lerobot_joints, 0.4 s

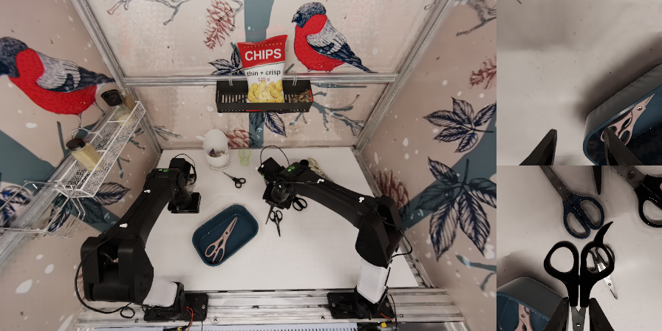R joints 42 111 95 -62 4 62, 324 -38 114, 19 9 -98, -37 -91 -15, 17. L joints -3 88 72 -67 3 -1, 290 282 128, 10 -3 -99, -2 -100 3, 43. Camera -51 62 796, 64 0 -77, -1 -100 -1
{"right_j1.pos": 41.9, "right_j2.pos": 111.5, "right_j3.pos": 95.3, "right_j4.pos": -61.9, "right_j5.pos": 4.0, "right_j6.pos": 62.3, "right_grip.pos": 20, "left_j1.pos": -2.5, "left_j2.pos": 88.2, "left_j3.pos": 71.7, "left_j4.pos": -66.5, "left_j5.pos": 2.8, "left_j6.pos": -1.3, "left_grip.pos": 50}

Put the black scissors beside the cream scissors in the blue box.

{"right_j1.pos": 57.8, "right_j2.pos": 119.6, "right_j3.pos": 114.1, "right_j4.pos": -67.0, "right_j5.pos": 7.6, "right_j6.pos": 92.2, "right_grip.pos": 0, "left_j1.pos": 4.5, "left_j2.pos": 95.6, "left_j3.pos": 77.4, "left_j4.pos": -57.8, "left_j5.pos": 2.0, "left_j6.pos": -0.1, "left_grip.pos": 51}
